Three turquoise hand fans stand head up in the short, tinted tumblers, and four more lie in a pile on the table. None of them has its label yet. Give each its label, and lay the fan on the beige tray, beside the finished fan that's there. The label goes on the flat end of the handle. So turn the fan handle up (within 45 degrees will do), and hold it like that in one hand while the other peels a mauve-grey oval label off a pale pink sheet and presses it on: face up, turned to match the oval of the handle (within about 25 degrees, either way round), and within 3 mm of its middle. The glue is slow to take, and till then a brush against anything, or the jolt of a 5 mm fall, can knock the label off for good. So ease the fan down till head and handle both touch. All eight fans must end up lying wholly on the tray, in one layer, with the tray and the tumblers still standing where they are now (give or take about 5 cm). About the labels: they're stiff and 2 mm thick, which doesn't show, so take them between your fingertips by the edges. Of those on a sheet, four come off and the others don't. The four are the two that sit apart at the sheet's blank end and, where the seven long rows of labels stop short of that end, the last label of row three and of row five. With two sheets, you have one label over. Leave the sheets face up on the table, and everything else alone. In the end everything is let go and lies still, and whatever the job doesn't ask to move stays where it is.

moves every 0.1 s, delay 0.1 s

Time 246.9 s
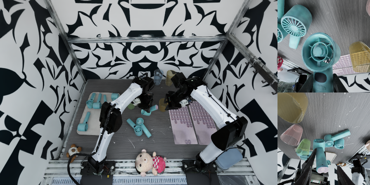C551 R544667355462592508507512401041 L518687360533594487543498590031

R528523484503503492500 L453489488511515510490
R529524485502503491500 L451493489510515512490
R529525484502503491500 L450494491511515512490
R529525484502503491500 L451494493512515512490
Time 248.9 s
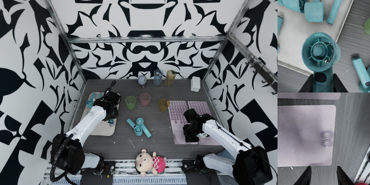C551 R579709320497600500501500400041 L452691352487593534596504528031

R509523501503501497500 L454493525520517519490
R507522503503501497500 L454491525520517519490
R507520500501501497500 L455489525521518520490
R507519497499501496500 L455487526522518521490
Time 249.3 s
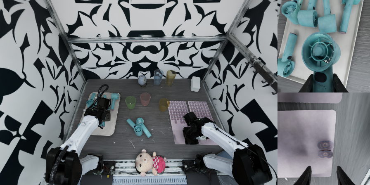C551 R581715319498600501501501400041 L438693354481586548598515513031

R508513496500501496500 L459487526522517520490
R507509497500501496500 L465486526521516518490
R507505498501501497500 L475483526519513514490
R507504498500501497500 L481484523516510510490
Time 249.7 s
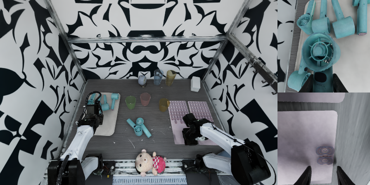C551 R581718319498600500501500400041 L425697355475576560596529502031

R507504497500501496500 L486485519514506507490
R507504496500501496500 L487488515512503505490
R507504496500501497500 L488489512510501504490
R505502498 L488489511510500503490
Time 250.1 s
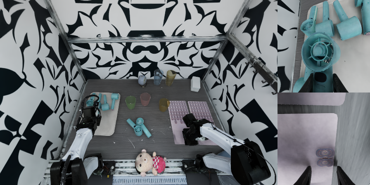C551 R582719319500600500502500400041 L421698357475572565594535497031

R502500500 L488488511509500503490
L488489510509499503490
L488490510509499503490
L489490510509499503490
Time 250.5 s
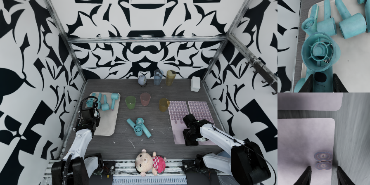C551 R582719318501600501501501400041 L419699356475571566593536497031

L491488510509499502490
L493486511509499502490
L494484512509499502490
L494485511508499502490
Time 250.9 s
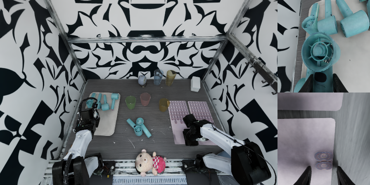C551 R582719318501600501501501400041 L419701356474571566593536497031

L494485511508499502490
L494485511508499502490
L494486510507499501490
L495488508506499501490
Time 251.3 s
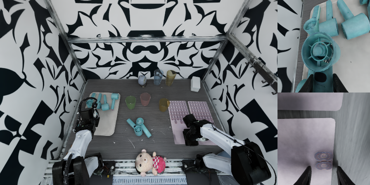C551 R582719318501600501501501400041 L418699357474569568593537498031

L497491506504499501490
L499494504
L500496503
L500497502
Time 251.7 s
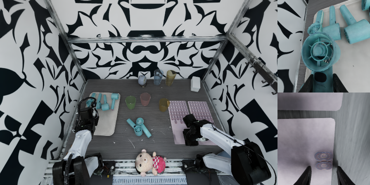C551 R582719318501600501501501400041 L417697358473566570593538500031

L500498501
L500498501
L501498501
L501498501
L500498501
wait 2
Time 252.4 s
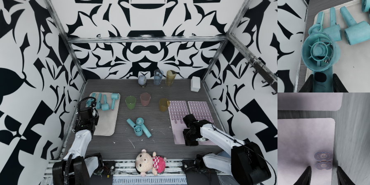C551 R582719318501600501501501400041 L417697359473565571593538501031

hold
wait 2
L499506502503500500490
L499510506506501501490
L499519505506501501490
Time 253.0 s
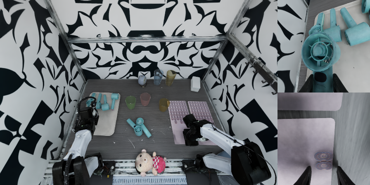C551 R582719318501600501501501400041 L417696360472564572592538501031

L500530502503501501490
L500532500
L500529501
L500524500
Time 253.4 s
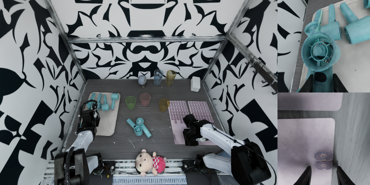C551 R582719318501600501501501400041 L417704360472563573592539502031

L500522500502501500490
L500519498
L501517498500501500490
L502516496
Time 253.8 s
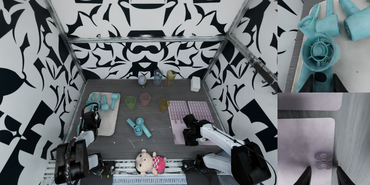C551 R582719318501600501501501400041 L417710361472563573592539502031

L502516495
L501517494498501500490
L502517493
L502516493
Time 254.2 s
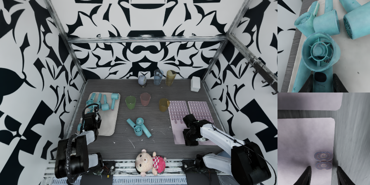C551 R582719318501600501501501400041 L417713361472563573592539502031

L502516493497501499490
L502515492497501499490
L502513492497501499490
L502511492
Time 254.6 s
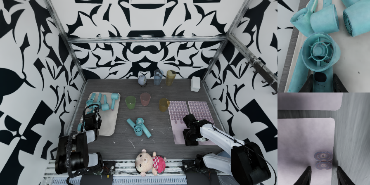C551 R582719318501600501501501400041 L417715361472564572592539501031

L502511492
L502511492
L502511492
L502510491497501499505
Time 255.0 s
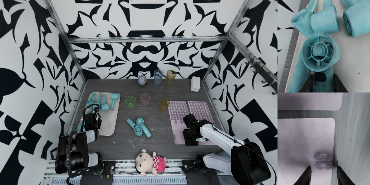C551 R582719318501600501501501400041 L417715361472563572592539502031

L502506492
L502503494498500500514
L502502494
L502502494499500500509
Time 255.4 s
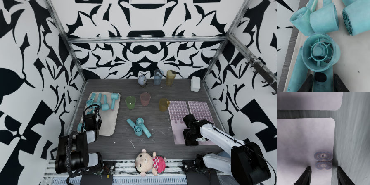C551 R582719318501600501501501400041 L417715360472563573592539502039

L501504494
L505504483495500499500
L507503473492500498500
L510497467490500498500
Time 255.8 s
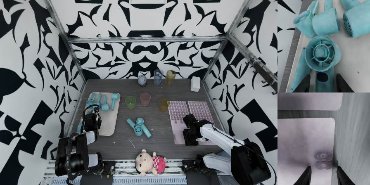C551 R582719318501600501501501400041 L417713360472561574592539502044

L511497464488500498500
L513500466487502498500
L513499469487504499500
L517498477488509501500
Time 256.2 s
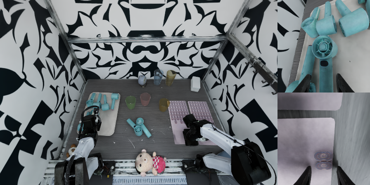C551 R582719318501600501501501400041 L420705354473561575592539501044

L520494485489514504500
L524498492489520506500
L527501496490524508500
L529505497489526508500
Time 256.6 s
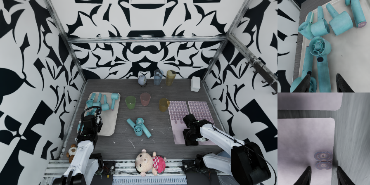C551 R582719318501600501501501400041 L425701351479563575589544488044

L531505497490527508500
L531504498490528508500
L531505498490528508500
L531507497490528508500
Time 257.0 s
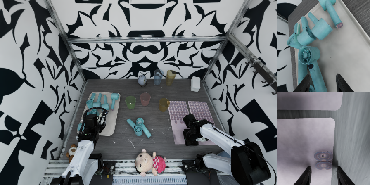C551 R582719318501600501501501400041 L433701352492566575579550464044

L531507496490528508500
L531508494490528508500
L530506494490528507500
L530505494491528507500
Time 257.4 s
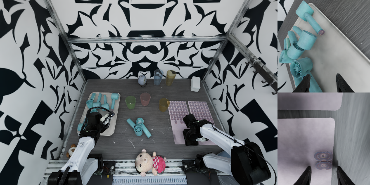C551 R582719318501600501501501400041 L442702353505571570562553442044

L530505494491528507500
L531507492490529507500
L530507491490529507500
L530507491490529507500
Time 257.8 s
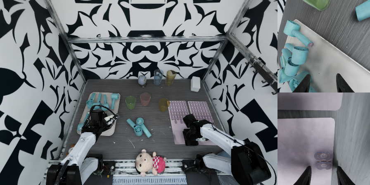C551 R582719318501600501501501400041 L450703353516576563540554426044

L530507490490529507500
L530507489490528507500
L529507488490528507500
L528507488490528507500
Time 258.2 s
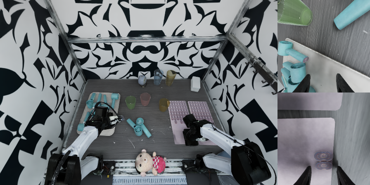C551 R582719318501600501501501400041 L458703354525581554515552416044

L527507487489528507500
L527508486489528507500
L526508485489529507500
L526508483488529507500
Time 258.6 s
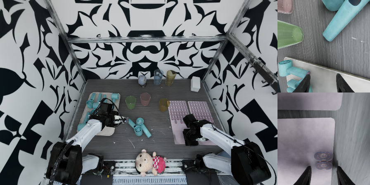C551 R582719318501600501501501400041 L466704354530585543488548413044

L525508483488529507500
L525508482488528507500
L524508481488528507500
L523508480487527507500
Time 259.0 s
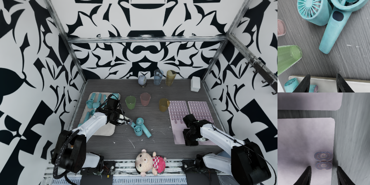C551 R582719318501600501501501400041 L474705354532590530461542418044

L520508480488525507500
L515507479488521506500
L510507479489516505500
L507506481489512503500
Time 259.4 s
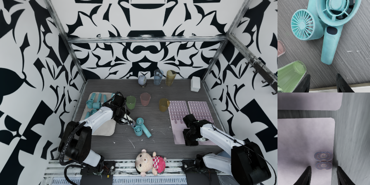C551 R582719318501600501501501400041 L481705354532593520441536427044

L507506482490510503500
L507505483490509502500
L508505484490509502500
L507505485490509502500
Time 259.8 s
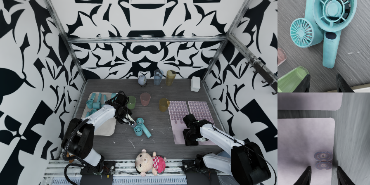C551 R582719318501600501501501400041 L484706354531594516434533433044

L505505484490507502500
L502505482490505501500
L500505481490503501500
L499505481491502501500
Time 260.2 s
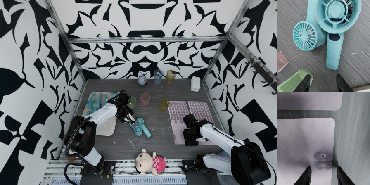C551 R582719318501600501501501400041 L486705355530594515431533436044

L499504482491502501500
L499504482491502501500
L498504484492502501500
L498503488493501501500
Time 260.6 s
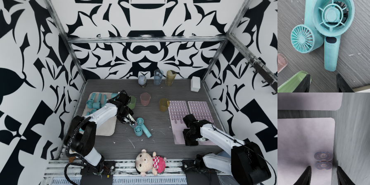C551 R582719318501600501501501400041 L486706353530595511430530436044

L499503492495501500500
L499501495
L500500498
hold
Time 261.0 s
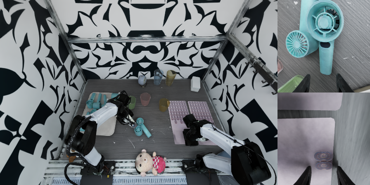C551 R582719318501600501501501400041 L486707350530595506429527435044

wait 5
L502508500498500501500
L505517499495501502500
L507523499493501503500
L509525499493502503500
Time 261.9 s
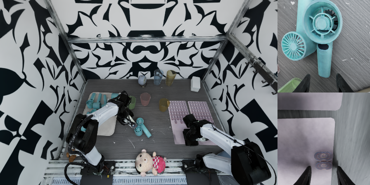C551 R582719318501600501501501400041 L486710350529596502428523434044

L508520500495502502500
L508517502497501501500
L507513502
L506512501
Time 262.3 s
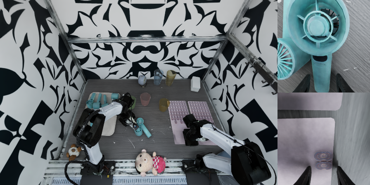C551 R582719318501600501501501400041 L488716350526597496426517435044

L505509501
L504510500
L502509497498499500500
L501508495497499501500
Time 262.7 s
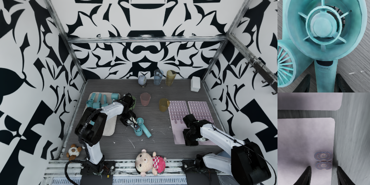C551 R582719318501600501501501400041 L489718351527596497426518436044

L500506494497499501500
L500505494497499501500
L500505495
L500505495
L500505495497499501475
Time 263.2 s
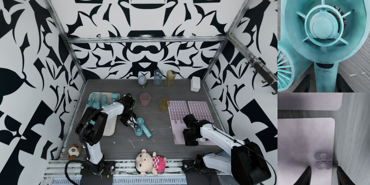C551 R582719318501600501501501400041 L489719351526596496426518435044

L500503495498499501475
L499502497499500500486
L499502497499500500488
L499502497499500500488
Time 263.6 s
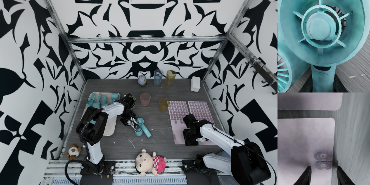C551 R582719318501600501501501400041 L489720350526596495426517435031

L499502497499500500488
L499502497
L499502497
L500494497502500499490
L500487498504500498490
L500478497506499497490
L500470498507499496490
L501463500507495496490
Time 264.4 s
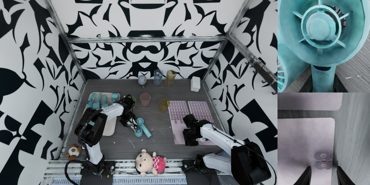C551 R582719318501600501501501400041 L489719348527596496426518435031

L502462502505491496490
L502468498500485499490
L501472495495481501490
L502474495492478502490
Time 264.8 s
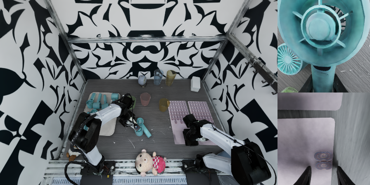C551 R582719318501600501501501400041 L489712346528596498433519429031

L503473497492475503490
L504474498491474503490
L504477497490474504490
L504479497489473504490
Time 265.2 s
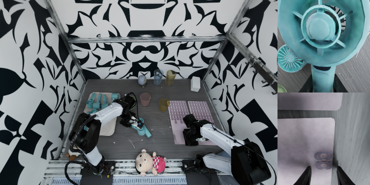C551 R582719318501600501501501400041 L490708342526596492449506414031

L505481496489474504490
L505484494488474505490
L506484494487474505490
L508483494487474504490
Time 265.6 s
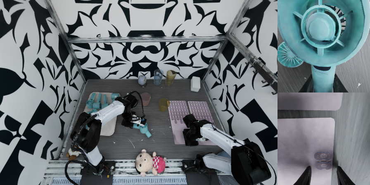C551 R582719318501600501501501400041 L491704339523596485472492404031

L509483494487474503490
L509482493487475503490
L509482492487475503490
L510482493487475504490
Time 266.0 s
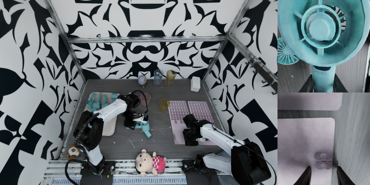C551 R582719318501600501501501400041 L493702336522595477497477403031

L510482492486475504490
L510482493486475504490
L510483493486475504490
L510482492486476504490
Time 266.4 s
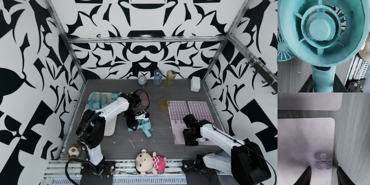C551 R582719318501600501501501400041 L496700333523592469522464409031

L511482492486476504490
R502504499498500499500 L511482492486476504490
R503507498497500499500 L511482493486476505490
R503507497497500499500 L511482493486476505490
